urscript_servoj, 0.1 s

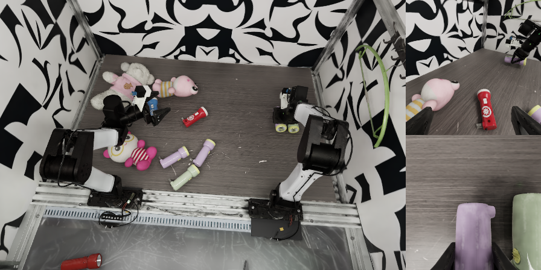R joints -8 100 59 -23 -6 -8, 397 -344 41, 44 4 -90, 3 -100 -3, 36. L joints -3 82 25 51 50 5, 342 157 179, 60 -80 -9, -80 -60 1, 86. Camera -186 -24 918, 47 1 -88, 7 -100 2
servoj([-0.1373, 1.7507, 1.0297, -0.3986, -0.1086, -0.1434]) # right
rq_move(151) # right
servoj([-0.0538, 1.4399, 0.4362, 0.8968, 0.8722, 0.0838]) # left
rq_move(3) # left

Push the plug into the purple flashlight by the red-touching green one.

servoj([-0.1363, 1.8058, 0.9831, -0.2452, -0.0703, -0.1125]) # right
rq_move(203) # right
servoj([-0.0497, 1.4522, 0.4392, 0.8905, 0.8854, 0.0971]) # left
rq_move(0) # left
